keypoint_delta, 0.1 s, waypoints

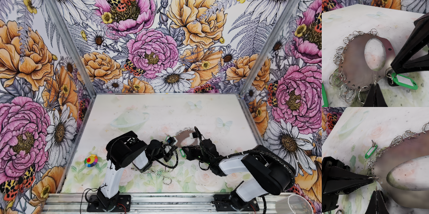R 133 845 404, -65 52 56, 76 52 39, 1. L 84 867 419, 81 37 46, 50 -1 -87, 2. Camera 886, 0 76 65, 100 0 0

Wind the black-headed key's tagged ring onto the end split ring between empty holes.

R497497506497498497489494494 L500500499497499505501499497
